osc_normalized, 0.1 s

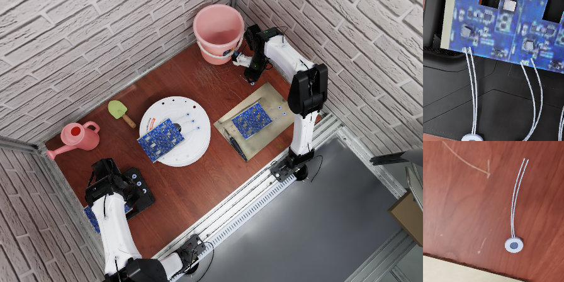R 406 -412 80, -1 2 -100, 31 -95 -2, 36. L 314 284 110, -1 8 -100, 98 20 0, 36. Camera 145 41 918, 17 -14 -98, -63 -78 0

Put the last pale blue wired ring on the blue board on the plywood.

[-0.002, -0.010, -0.012, -0.001, 0.000, -0.008, 0.21, 0.000, 0.000, 0.000, 0.000, 0.000, 0.000, 0.20]
